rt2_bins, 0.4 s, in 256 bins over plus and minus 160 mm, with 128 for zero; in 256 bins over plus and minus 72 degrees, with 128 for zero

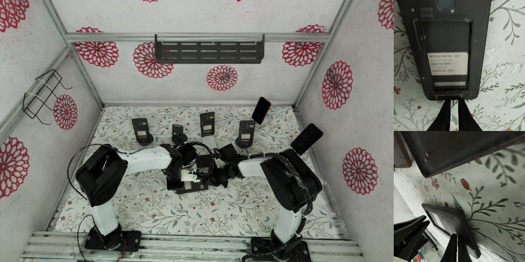R 251 -29 20, -3 70 -71, -23 -70 -68, 1. L 224 95 25, 0 2 -100, -98 -18 -1, 10. Camera -148 -35 867, 63 5 -78, 6 -100 -2

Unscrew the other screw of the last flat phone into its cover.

0 128 128 128 128 128 128 250 128 129 126 129 129 128 227
